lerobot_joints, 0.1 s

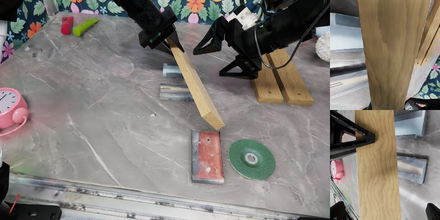R joints 26 87 56 -19 -27 37, 320 -68 133, 30 66 -69, 12 -74 -66, 92. L joints -26 120 98 -45 34 -46, 398 9 108, 4 -63 -77, 21 -75 63, 19. Camera -104 28 419, 69 1 -73, 4 -100 2
{"right_j1.pos": 25.7, "right_j2.pos": 87.4, "right_j3.pos": 56.2, "right_j4.pos": -18.5, "right_j5.pos": -27.2, "right_j6.pos": 36.5, "right_grip.pos": 99, "left_j1.pos": -25.6, "left_j2.pos": 119.8, "left_j3.pos": 98.0, "left_j4.pos": -44.6, "left_j5.pos": 34.2, "left_j6.pos": -45.9, "left_grip.pos": 20}

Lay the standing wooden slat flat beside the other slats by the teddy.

{"right_j1.pos": 28.7, "right_j2.pos": 89.3, "right_j3.pos": 54.0, "right_j4.pos": -10.7, "right_j5.pos": -29.1, "right_j6.pos": 39.8, "right_grip.pos": 100, "left_j1.pos": -25.5, "left_j2.pos": 119.1, "left_j3.pos": 98.9, "left_j4.pos": -42.6, "left_j5.pos": 38.8, "left_j6.pos": -44.9, "left_grip.pos": 0}
